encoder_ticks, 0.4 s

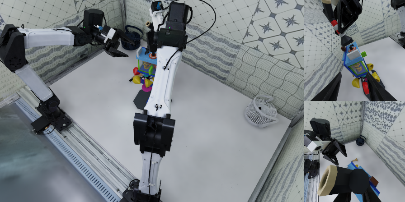R joints 29 106 127 -57 -29 -19, 385 0 400, 38 78 -50, 89 -45 -2, 17. L joints -8 82 61 3 67 45, 354 110 311, 26 -96 -12, -87 -18 -46, 55. Camera -112 -423 856, 46 40 -79, 66 -75 0
2373,3250,3497,1399,1716,1835,17,1954,2981,2739,2086,2807,2561,55

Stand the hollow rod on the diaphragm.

2373,3210,3390,1475,1718,1817,0,1954,2981,2739,2086,2807,2561,54
